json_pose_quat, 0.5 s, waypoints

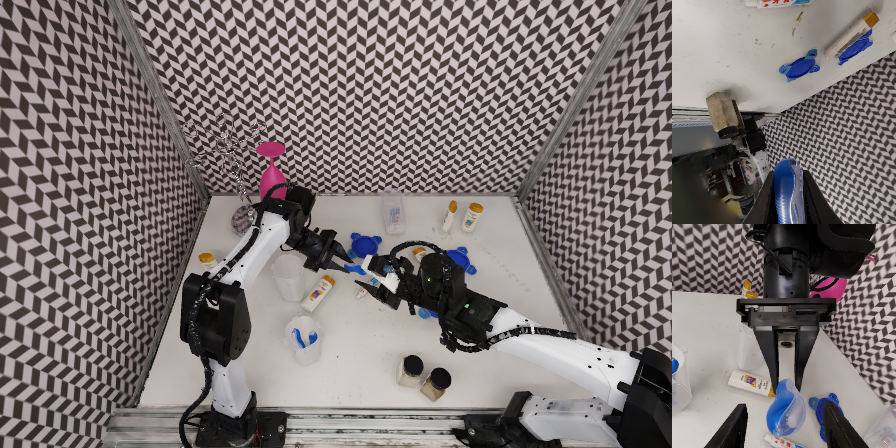R 271 24 250, 53 79 -29, 83 -43 36, 51. L 313 65 205, -15 -77 -62, 83 -44 35, 20. Camera -112 75 887, 63 2 -78, 1 -100 -2
{"right": {"position": [0.271, 0.024, 0.250], "rotation": [0.175, -0.625, -0.506, -0.568], "gripper": 0.051}, "left": {"position": [0.313, 0.065, 0.205], "rotation": [0.351, 0.805, 0.398, -0.264], "gripper": 0.020}}

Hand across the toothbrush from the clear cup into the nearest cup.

{"right": {"position": [0.271, 0.025, 0.252], "rotation": [0.179, -0.622, -0.504, -0.572], "gripper": 0.043}, "left": {"position": [0.315, 0.066, 0.201], "rotation": [0.348, 0.806, 0.399, -0.265], "gripper": 0.017}}
